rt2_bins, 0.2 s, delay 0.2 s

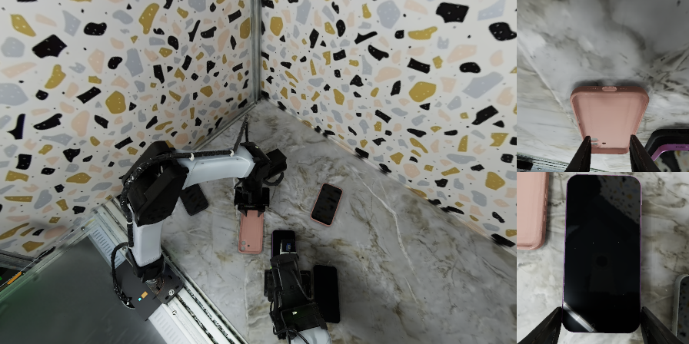R 242 11 41, 35 29 -89, 67 -75 2, 71. L 314 205 48, -19 -16 -97, 65 -76 0, 33. Camera 120 2 769, 38 35 -86, 67 -74 0

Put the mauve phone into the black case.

0 128 128 126 128 128 128 90 128 128 128 128 128 128 172
